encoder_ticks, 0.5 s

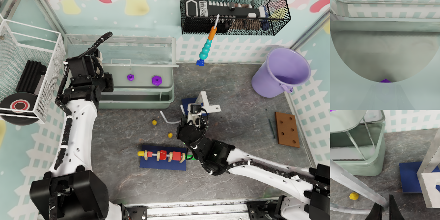R joints 56 110 70 1 38 38, 365 48 120, 85 16 -49, 10 -98 -15, 9. L joints 9 105 89 -27 7 7, 513 373 192, 74 0 -68, 1 -100 0, 26. Camera 127 179 750, 40 -8 -91, -4 -100 7
2684,3303,2840,2059,2480,2477,9,2153,3242,3058,1740,2130,2127,26

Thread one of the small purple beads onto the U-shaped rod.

2684,3303,2840,2059,2480,2477,0,2157,3167,3065,1657,2133,2131,0
